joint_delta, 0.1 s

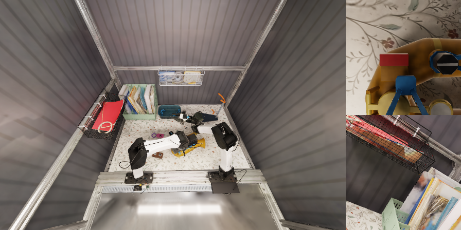R joints 27 116 65 71 -56 -15, 380 49 264, 11 97 19, 84 -20 51, 22. L joints -66 103 84 -72 -21 -97, 185 27 131, 30 15 -94, 52 -86 3, 31. Camera -125 54 897, 63 0 -77, -1 -100 -1

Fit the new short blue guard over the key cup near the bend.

R500500500500500500499 L500499492485495500469
